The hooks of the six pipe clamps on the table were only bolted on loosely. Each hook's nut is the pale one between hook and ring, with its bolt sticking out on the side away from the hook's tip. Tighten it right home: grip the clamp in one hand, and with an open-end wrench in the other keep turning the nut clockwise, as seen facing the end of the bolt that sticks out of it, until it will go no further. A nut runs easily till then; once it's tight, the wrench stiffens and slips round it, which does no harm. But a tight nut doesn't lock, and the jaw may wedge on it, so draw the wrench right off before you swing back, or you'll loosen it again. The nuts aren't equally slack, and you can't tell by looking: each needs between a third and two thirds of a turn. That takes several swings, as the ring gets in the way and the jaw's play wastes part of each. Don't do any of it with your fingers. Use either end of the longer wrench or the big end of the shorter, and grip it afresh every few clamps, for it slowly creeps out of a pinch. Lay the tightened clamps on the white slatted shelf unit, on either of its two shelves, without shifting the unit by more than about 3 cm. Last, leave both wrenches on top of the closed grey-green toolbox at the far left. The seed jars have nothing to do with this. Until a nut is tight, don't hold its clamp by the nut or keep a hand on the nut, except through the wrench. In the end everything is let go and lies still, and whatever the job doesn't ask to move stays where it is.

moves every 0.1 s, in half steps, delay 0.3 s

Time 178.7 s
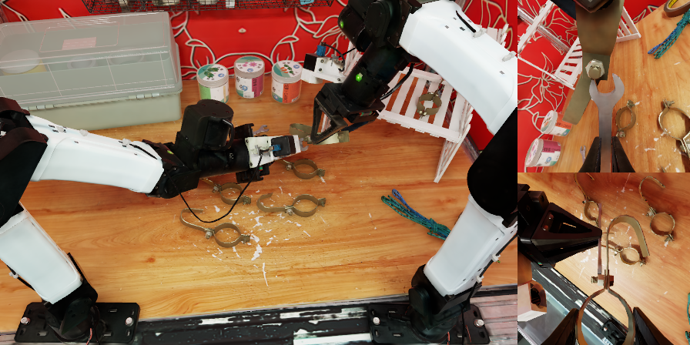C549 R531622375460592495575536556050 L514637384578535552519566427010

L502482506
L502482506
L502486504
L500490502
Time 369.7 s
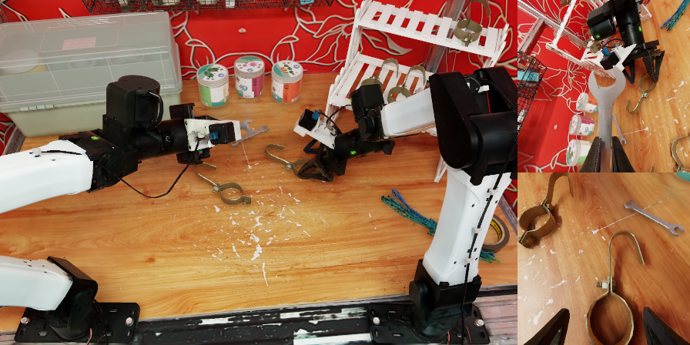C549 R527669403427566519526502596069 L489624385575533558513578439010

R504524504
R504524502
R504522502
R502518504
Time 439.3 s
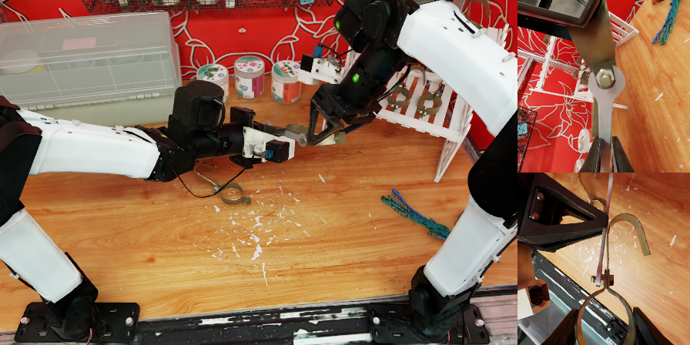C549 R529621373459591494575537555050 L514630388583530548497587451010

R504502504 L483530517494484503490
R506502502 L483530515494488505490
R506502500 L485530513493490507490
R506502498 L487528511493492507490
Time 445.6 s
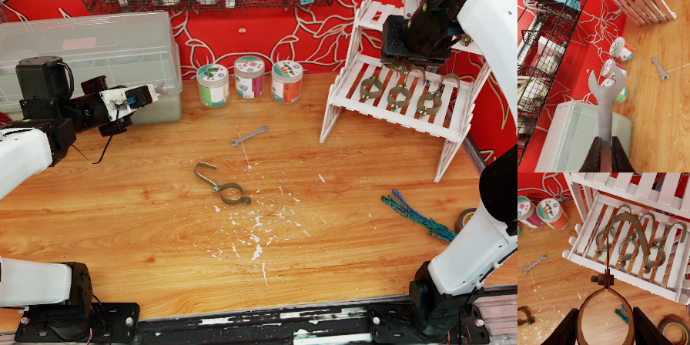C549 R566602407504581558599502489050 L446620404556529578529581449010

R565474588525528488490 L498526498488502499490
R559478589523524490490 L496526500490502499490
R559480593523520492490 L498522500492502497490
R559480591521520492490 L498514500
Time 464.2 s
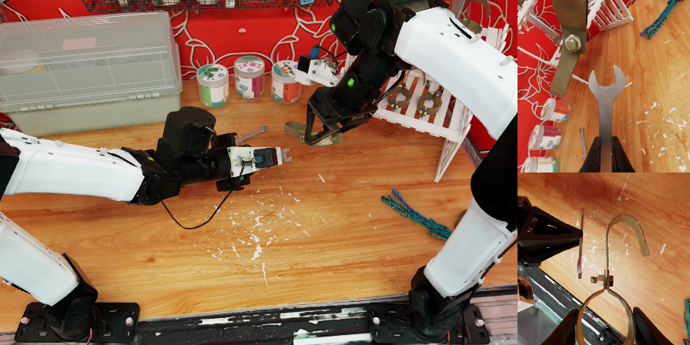C549 R529624376462592501576531557050 L506641382574541553514567428010

R501486482492498501490 L523470518505496488490
R499488484494498502490 L523470518505496488490
R499490484494498503490 L521468516507496489490
R499490484494498503490 L517466513507496491490
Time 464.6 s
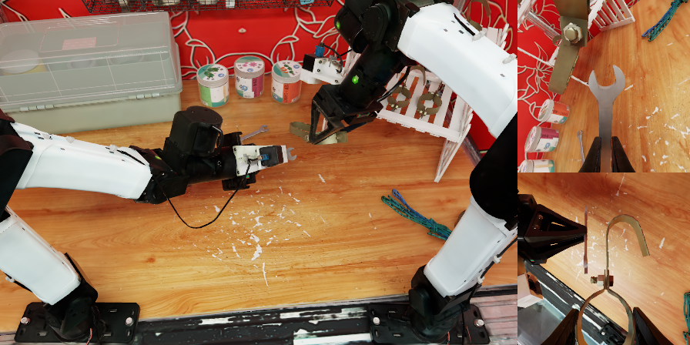C549 R530622376462593499577532555050 L508641383574541553516566427010

R499490486494498503490 L513466513507498491490
R499492488 L513466513507498491490
R499494492 L513466513507498491490
R498498494 L513466513507498491490
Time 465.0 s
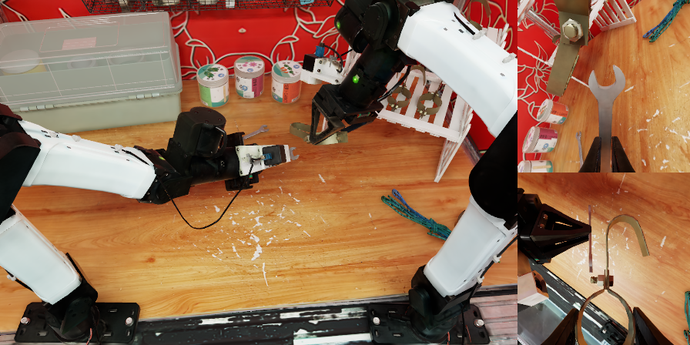C549 R530622375462593498577533555050 L509642383574541553517566427010

L511470511507498493490
L505482506504500494490
L502496502
hold
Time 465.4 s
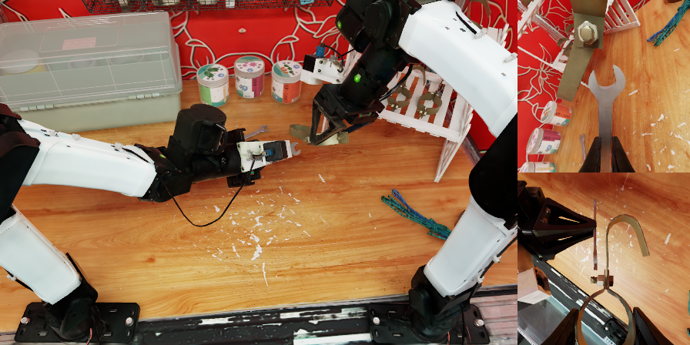C549 R530621374461592495576535555050 L510639384575538555519567428010

L500504498
L498504498
hold
L498504498
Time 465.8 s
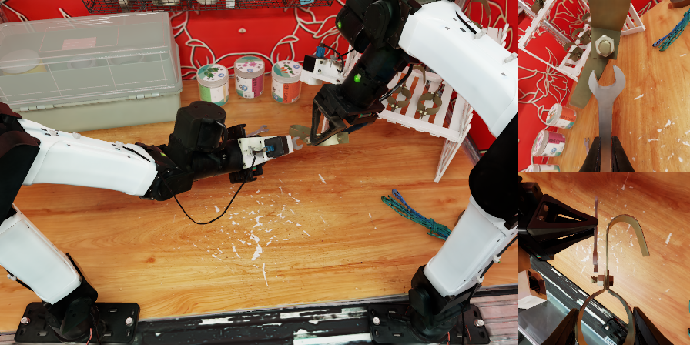C549 R530621374461592495576535555050 L511637385575535555521568429010

L500504498
L500504498
L500504498
L500504498
L500502500504502504490
L500500502508504505490
L502494506515510511490
L505488508523514516490
L507484511525514516490
L505484514523512516490
L503492512515510511490
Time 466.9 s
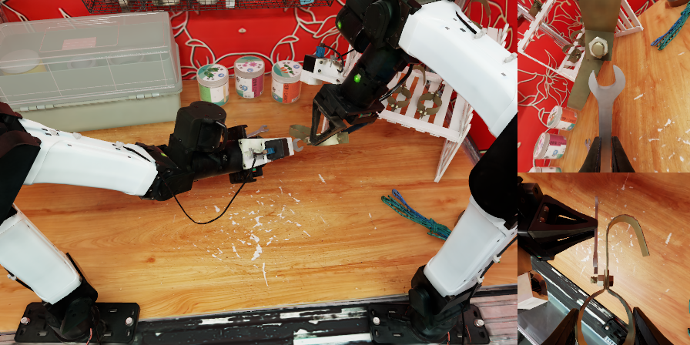C549 R530621374461592495576535555050 L511637385576535554517570431010

L501498510509508509490
L500502506503504506490
L500502506502502506490
L498502506
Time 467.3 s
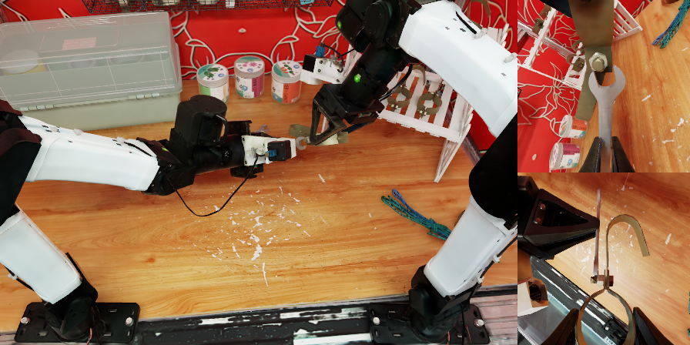C549 R530621374461592495576535555050 L512634386578533553510577438010

L498502506
L498502504
L498504504
L498504502
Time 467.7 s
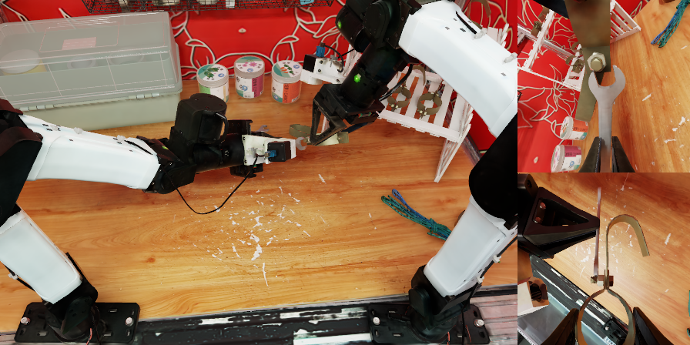C549 R530621374461592496576535555050 L513634386578533552508578438010

L498504502
L498504502
L498504502
L498504502
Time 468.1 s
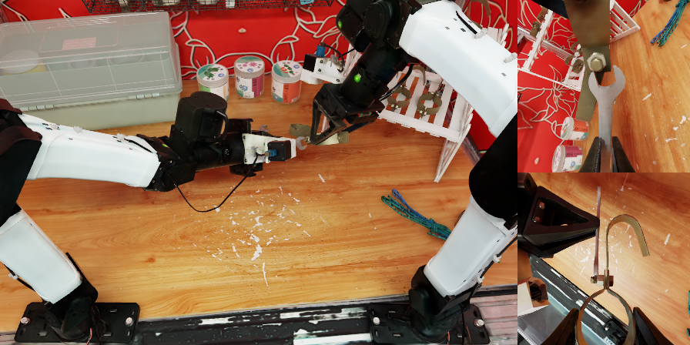C549 R530621374461592496576535555050 L513634386578534552507579438010

L498504502
L498504502
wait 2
L500494500
L500492500
L502492500
L500492500
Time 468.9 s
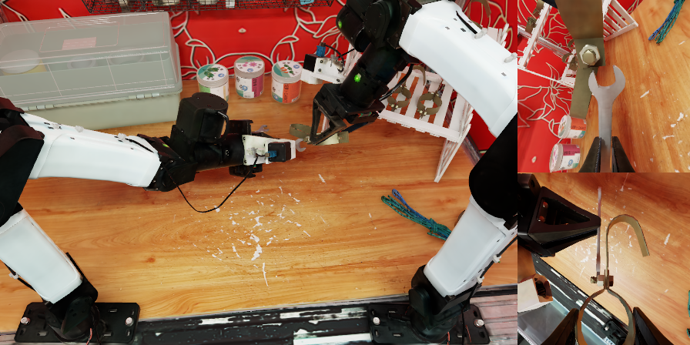C549 R530621374461592496576535555050 L512636387578536552506578437010

L498492502
L496490504
L494490505
L498488502
L502488498500502496490
L506488495
L506488497
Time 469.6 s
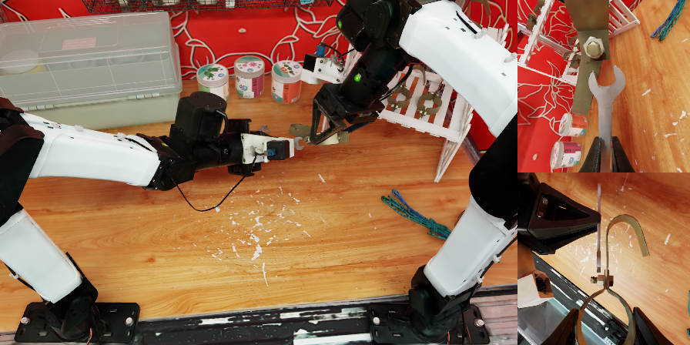C549 R530621374461592496576535555050 L511636388577536553507578438010

L506488497
L506488497
L506488495
L506488497
L504490496
L504492496
L502496496
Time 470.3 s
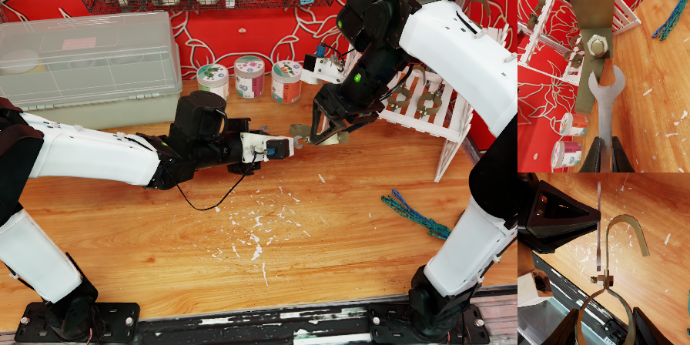C549 R530621374461592496576535555050 L511635388577536553507578438010

L502496496
L500496498
L500496500
L498496500
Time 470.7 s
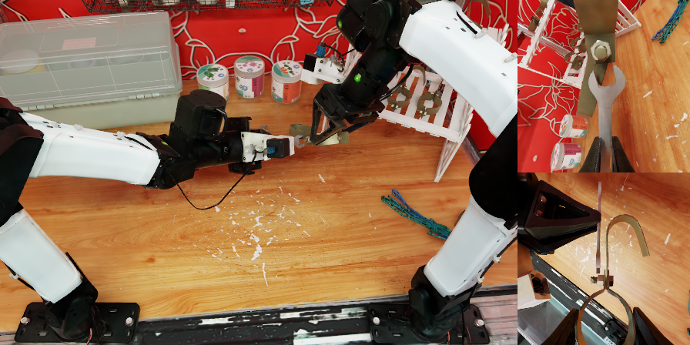C549 R530621374461592496576535555050 L512635388578535552507578437010

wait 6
L506498497504502502490
L512494495508502505490
L510492497508502505490
L510490499506502504490
L504490504500498500490
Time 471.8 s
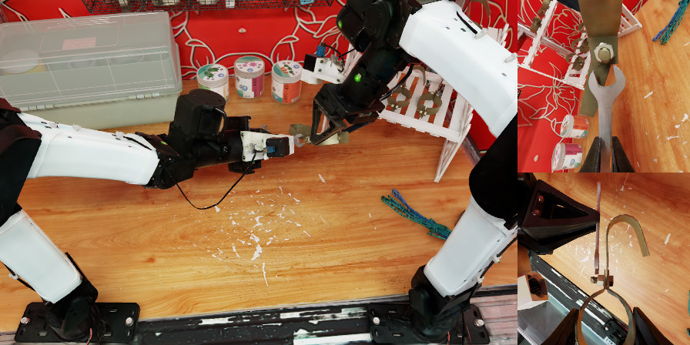C549 R530621374461592496576535555050 L512634388578534552507578438010

L504494504494496498490
L502496502488494495490
L502496502485492493490
L502494504496496498490
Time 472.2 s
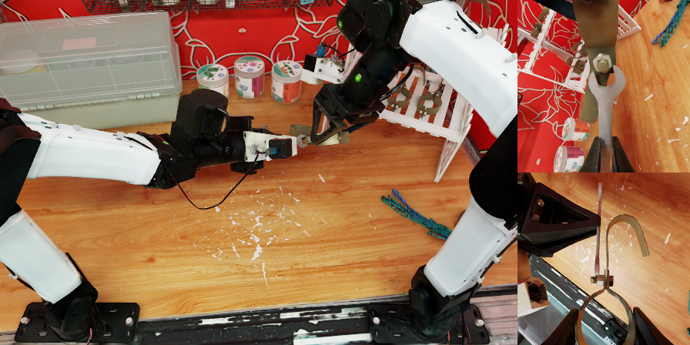C549 R531621374461592496576535555050 L513633387578534552506579439010

L502492504510500505490
L502492506519504512490
L502492506525506514490
L502492506513502507490
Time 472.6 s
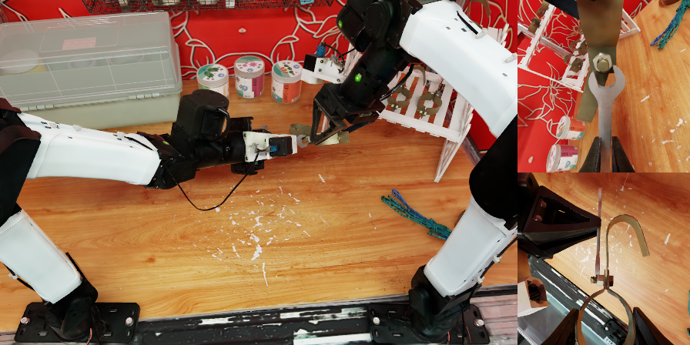C549 R530621374461592496576535555050 L513634387578535551509576435010

L502494504500498500490
L502494502491494493490
L502494502483492491490
L504494500492496495490
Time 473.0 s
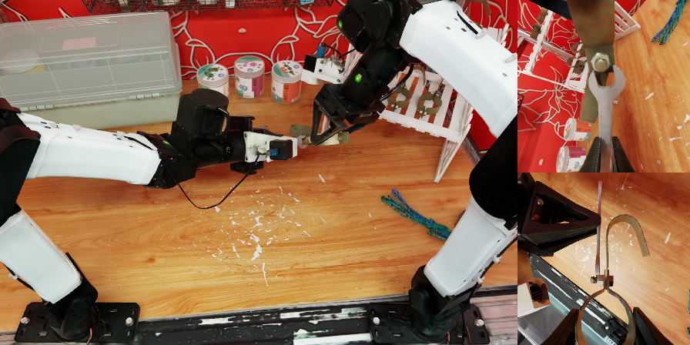C549 R531621374461592495576535554050 L513633387578534552505580440010

L506492500504500502490
L506490500508500505490
L504492502508500505490
L502494502506500502490
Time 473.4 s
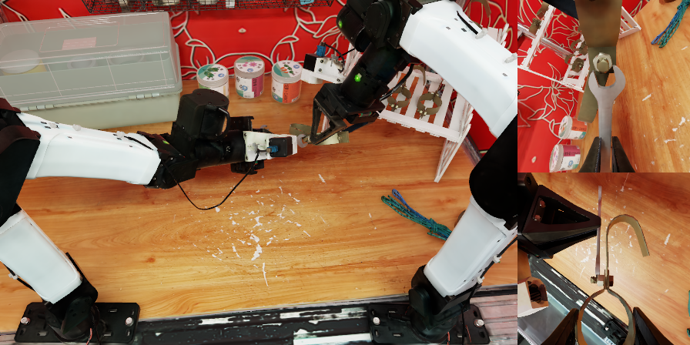C549 R530621374461592496576535555050 L513634387578535552508577436010

L500498504
L500498504
L500498504
hold
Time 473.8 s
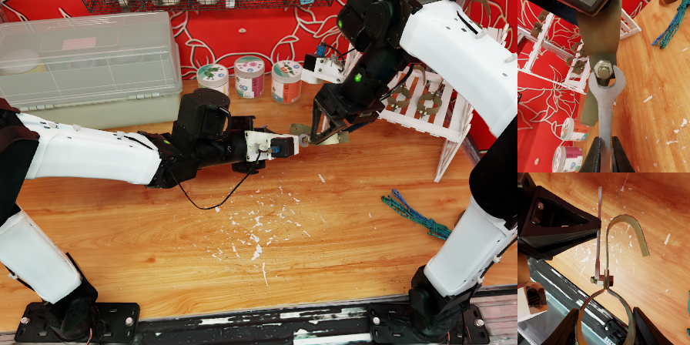C549 R530621374461592496576535555050 L514633386578534552507578438010

hold
hold
hold
hold
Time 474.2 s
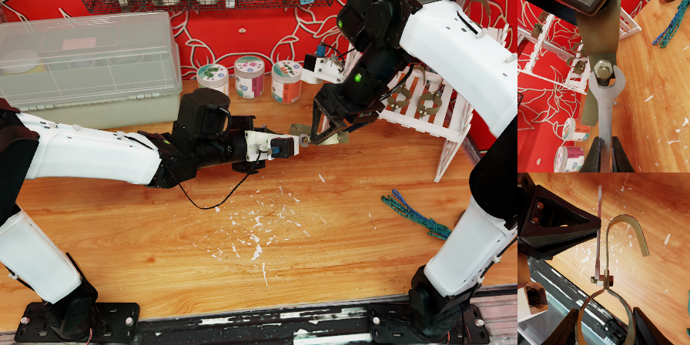C549 R530621374461592496576535555050 L514633387578534552507579439010

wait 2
L502502496492496497490
L505502492487494493490
L509502489481492488490
L509502489479492488490
L505500492487494493490
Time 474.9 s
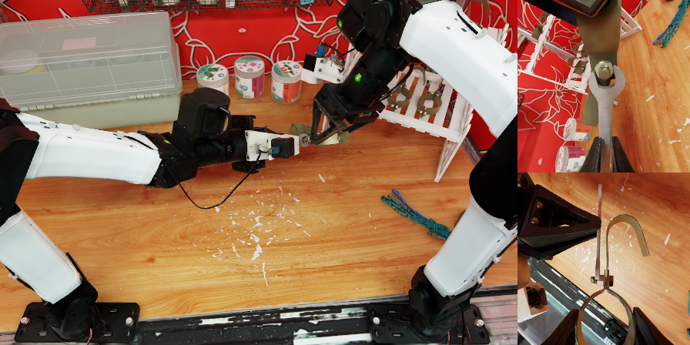C549 R530621374461592496576535555050 L514632387578534553506579439010

L502498496496498498490
L502494502506504504490
L500490504515508509490
L499484508527512518490
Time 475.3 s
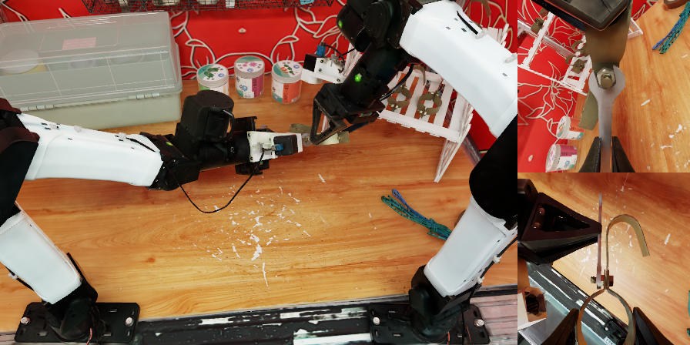C549 R530621374461592496576535555050 L515633386577535553512575434010

L503480508534516523490
L503476508540520527490
L503474508542522528490
L503474506544522530490
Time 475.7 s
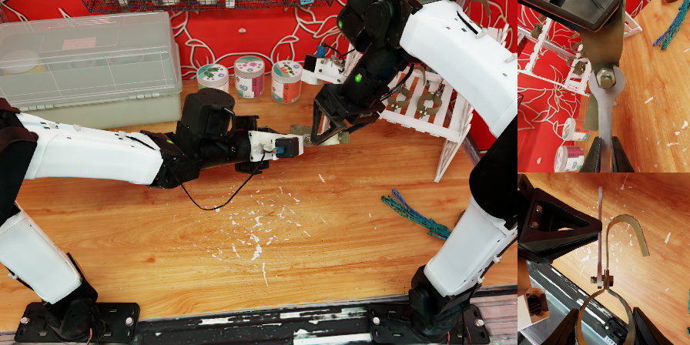C549 R531621374461592495576535554050 L515632386577535553505580440010

L504474504544524530490
L506474502544524530490
L506474500544524530490
L508474497544524530490
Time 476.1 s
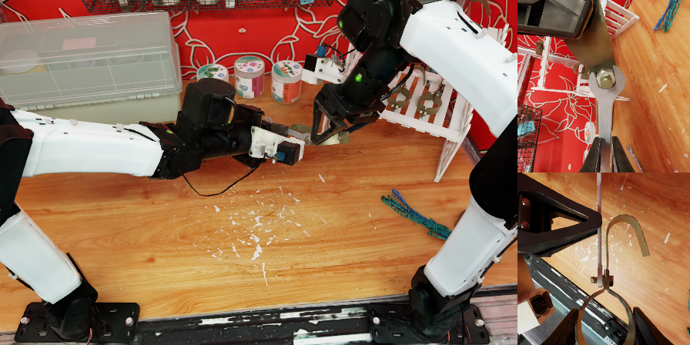C549 R531621374461592496577535554050 L515628388576535554489590458010

L508474497544524530490
L510476495544524532490
L511476493544524532490
L511478491542524531490
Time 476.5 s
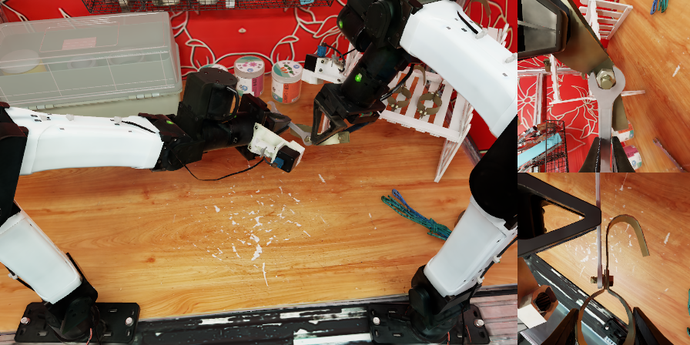C549 R531621374461592496577535554050 L516624390577534555472594480010

L509480491540522529490
L507488493528518522490
L503494492519512516490
R502500496 L496504498502506504490
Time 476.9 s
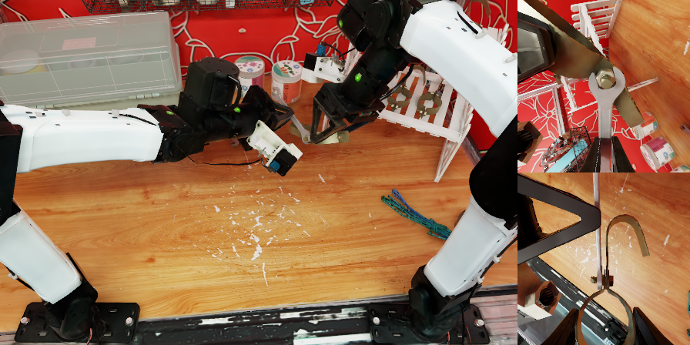C549 R530621374461592497576535555050 L517620391577534555458591503010

R502502496 L492512503488500495490
R502502496 L489512507486500495490
R502502496 L487512509486500495490
R504502498 L485510515488500495490
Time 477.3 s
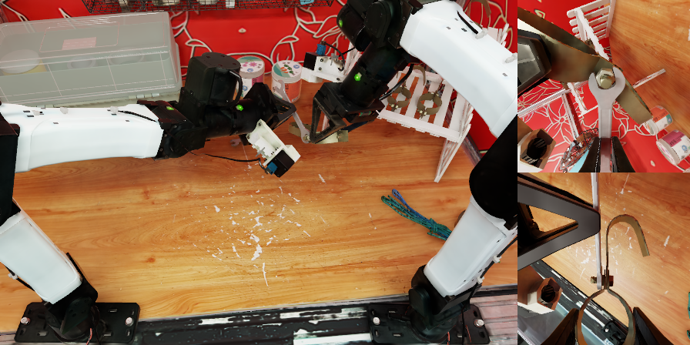C549 R530621375460592497576535555050 L517618391577533554453587513010

R504502498 L482508519490500497490
R504502498 L483508517492500497490
L489508511494502498490
R502500506 L494510502492502499490
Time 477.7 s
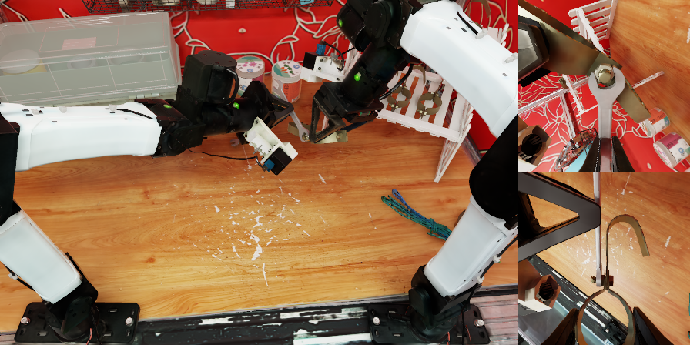C549 R530621374460592496576535555050 L516619392578534553455588511010

R500500506 L496512500492502499490
R500500506 L494516498486500495490
R500500504 L490522497481498490490
R500500504 L486530495469492483490
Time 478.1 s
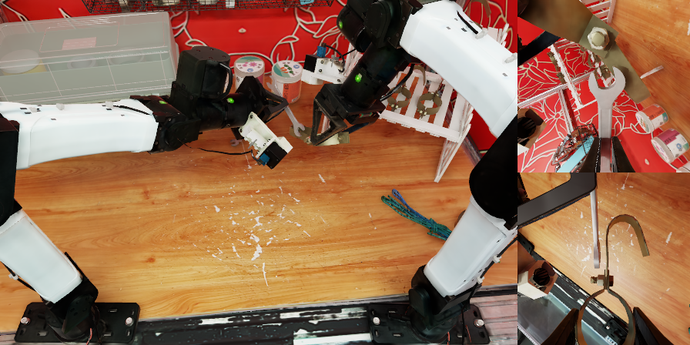C549 R531621373461592495576535554050 L514618394577533554455589510010

R500500504 L485540493462488477490
R498498504 L485552487454486474490
R498498504 L485554483450486472490
L489548483448484468490
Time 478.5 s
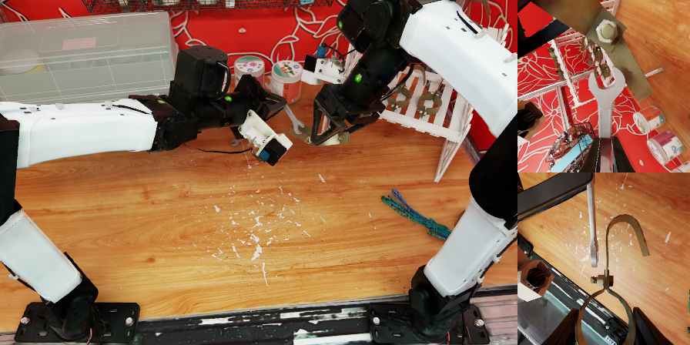C549 R531621374461592495576535554050 L513618395577533554459591503010

L490544481449484466490
L492542479449482466490
L494542477449482466490
L496540474449482466490
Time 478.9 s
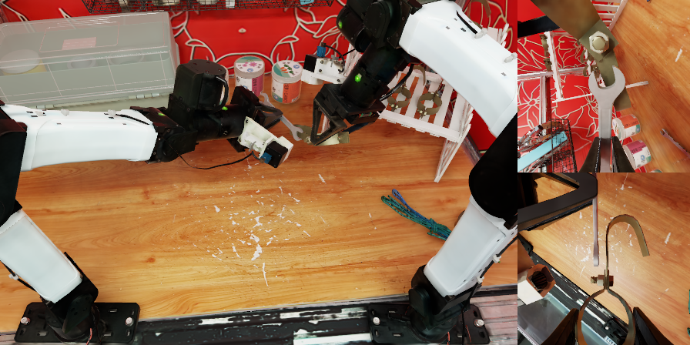C549 R531621374461592495576535554050 L512625394577534554472594481010

L496540474450482468490
L498530478462486475490
L498526478466488477490
L497526482470488479490
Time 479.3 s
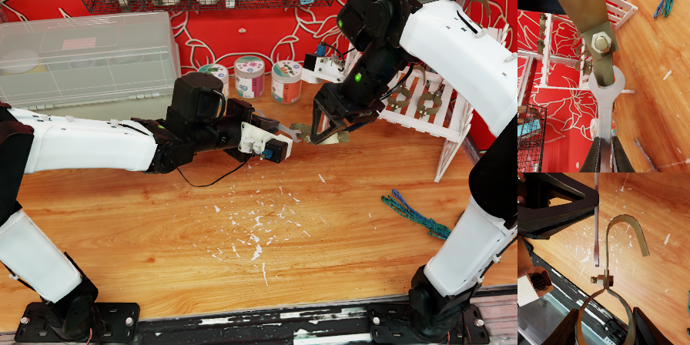C549 R530621374461592496576535554050 L511630392577534553489590458010

L498530480469488481490
L497526482475490486490
L499526482473490486490
L499528482473490484490
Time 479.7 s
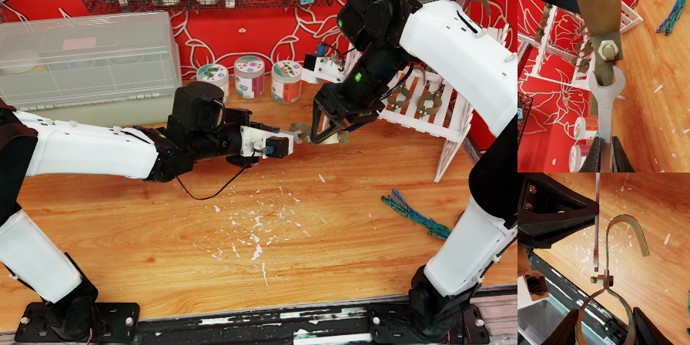C549 R530621374461592496576535554050 L511632390578534553501584445010

L500528480473492486490
L499526482479494488490
L501522486485496493490
L501520486488498495490
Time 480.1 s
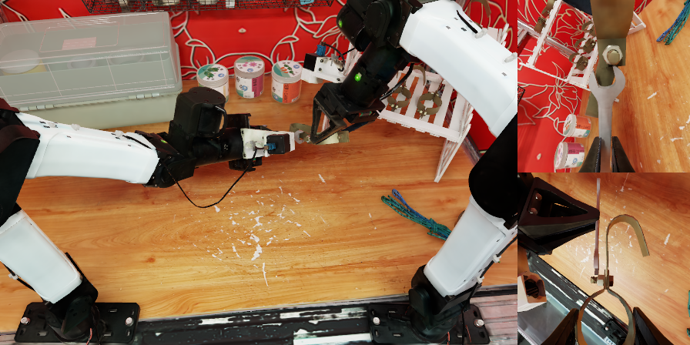C549 R530621374461592496576535554050 L512633388577533554510577437010

L501520488492500497490
L501520488492502497490
L501520488494502500490
L501518488494502500490
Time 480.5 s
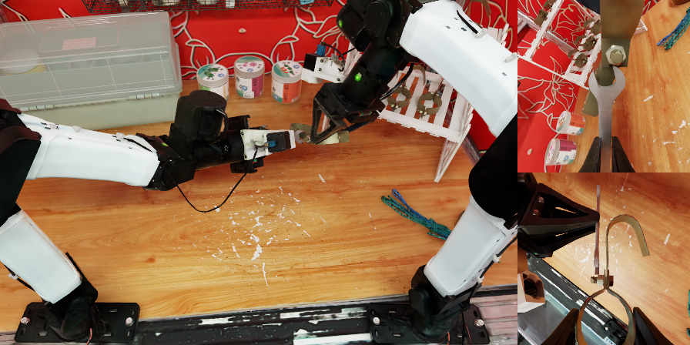C549 R531621374461592496576535554050 L512634388577534554515573434010

L501516490
L500514494
L500510496
L498508500
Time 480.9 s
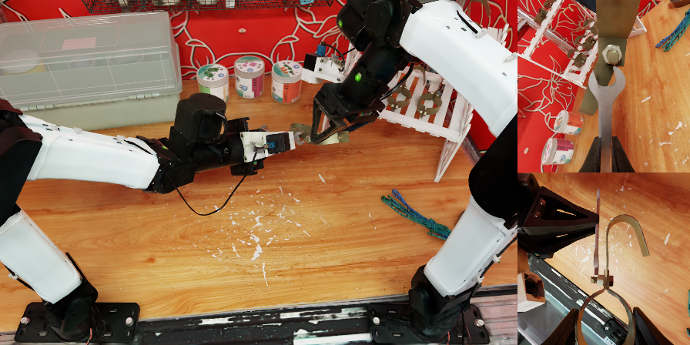C549 R531621374461592496576535554050 L512634387577533554516572433010

L498508502
L498506502
L498506502
L498506502
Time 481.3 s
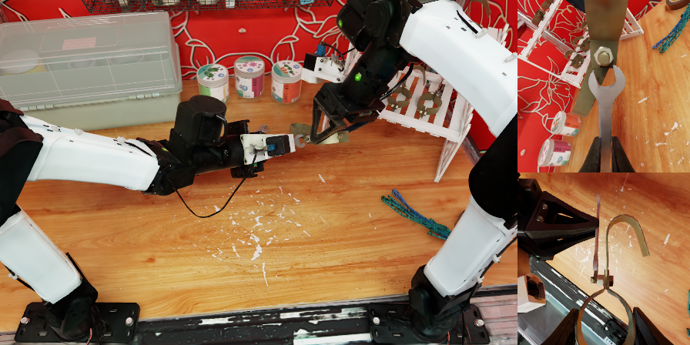C549 R530621374461592496576535555050 L512635386578534553516571432010

L498506502
L498504502
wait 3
L504504496494498498490
L506506495489496493490
L508502495490496495490
L508496497496498498490
L508490499
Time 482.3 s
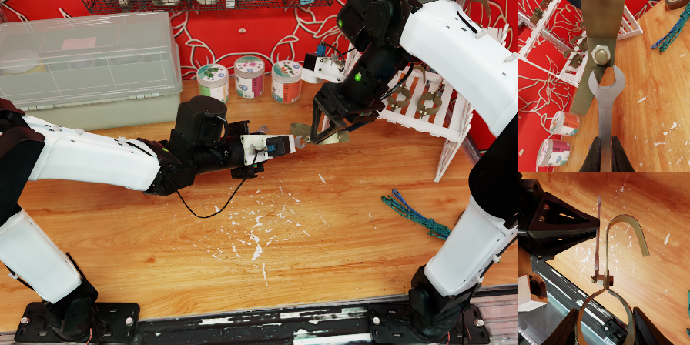C549 R530621374461592496576535555050 L512636386578534553516570431010

L504488502
L504488504496496498490
L502488506491492493490
L503486506489490491490
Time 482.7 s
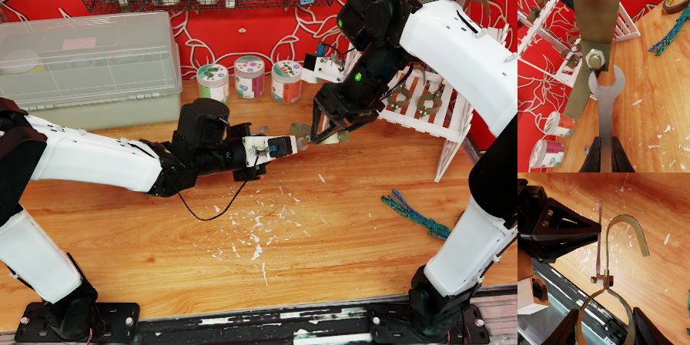C549 R530621374461592496576535555050 L513637385578535551517568429010

L503484506487490489490
L503484506498496496490
L503484506510500503490
L501486508519504510490
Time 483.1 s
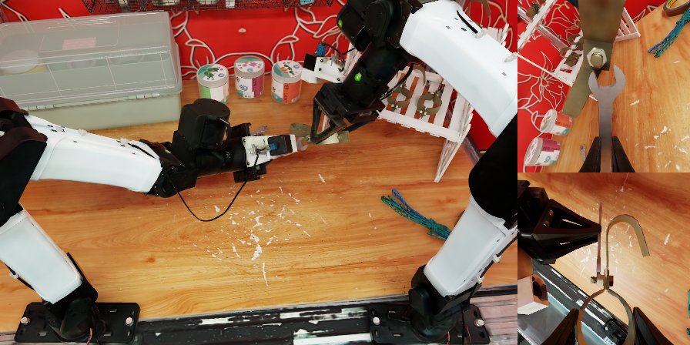C549 R530621374461592496576535555050 L513637385578535551519565426010

L501486508525506514490
L501484508514502505490
L503484506500496498490
L503484506491492491490
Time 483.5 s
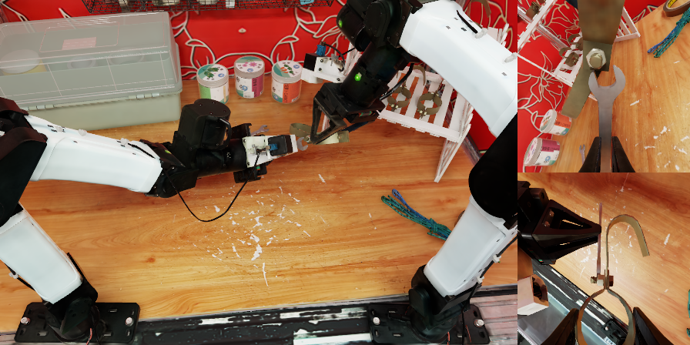C549 R530621374461592496576535555050 L513637384578535551518566427010

L503484506485490487490
L503482506495494494490
L505480506504498500490
L506480504508500503490
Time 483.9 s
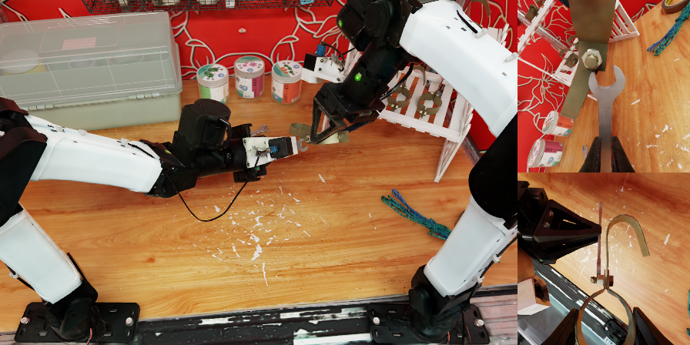C549 R530621374461592496576535555050 L513637384578535551517567428010

L505480506508500503490
L505478508508498501490
L505476508506498498490
L505476508506498498490
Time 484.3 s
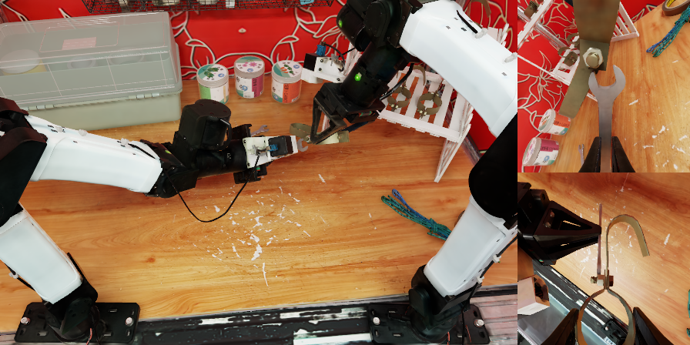C549 R530621374461592496576535555050 L513637384578536551518565426010

L505476508506498498490
L503478506
L502484504
L502488502
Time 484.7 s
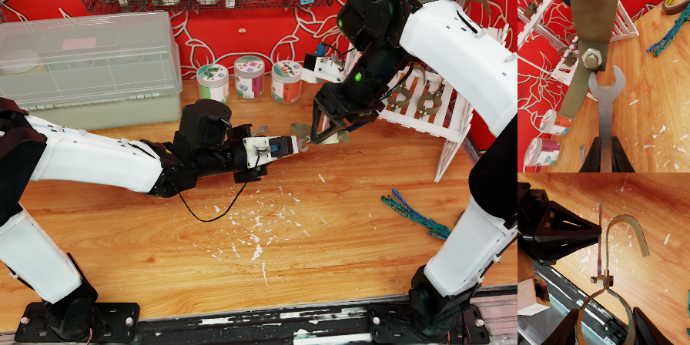C549 R530621374461592496576535555050 L514637384578536551518566427010

L502490500
L500494500
L500496500
L498496500
